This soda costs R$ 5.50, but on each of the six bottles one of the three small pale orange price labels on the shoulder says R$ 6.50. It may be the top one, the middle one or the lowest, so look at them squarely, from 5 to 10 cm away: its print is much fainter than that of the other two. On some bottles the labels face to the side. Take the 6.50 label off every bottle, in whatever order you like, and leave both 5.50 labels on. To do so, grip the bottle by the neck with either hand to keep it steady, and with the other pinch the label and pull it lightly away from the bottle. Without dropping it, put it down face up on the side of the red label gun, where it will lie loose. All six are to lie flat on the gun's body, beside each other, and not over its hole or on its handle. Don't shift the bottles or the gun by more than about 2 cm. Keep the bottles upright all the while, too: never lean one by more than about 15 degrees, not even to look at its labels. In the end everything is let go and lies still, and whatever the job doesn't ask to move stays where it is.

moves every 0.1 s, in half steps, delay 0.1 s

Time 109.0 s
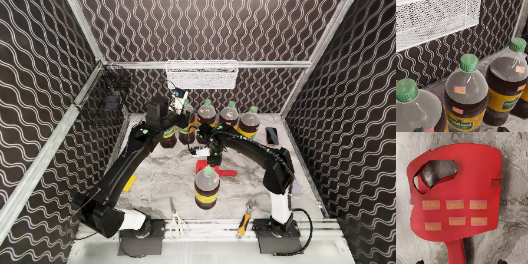C551 R519684352495600504510496599055 L489619379552531579584500445056

R522496483490494491500
R515500484492496493500
R512500489493496496500
R509500490495496496500
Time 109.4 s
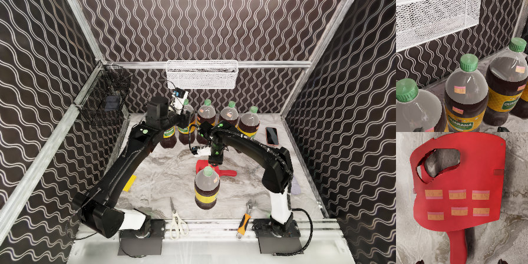C551 R521683351498600502509498600056 L489619379552531579584500445056

R509498490
R509498492
R506498495
hold
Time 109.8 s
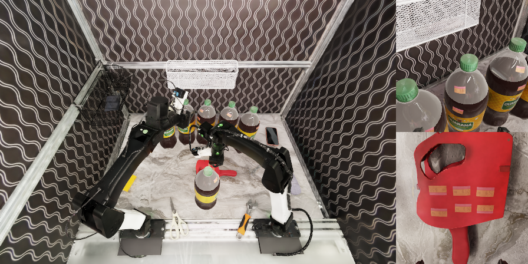C551 R522683350499600500508500600056 L489619379552531579584500445056

hold
hold
hold
hold
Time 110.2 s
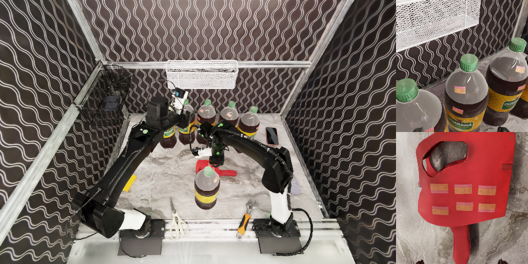C551 R522683350500600499507501600056 L489619379552531579584500445056

hold
hold
hold
hold
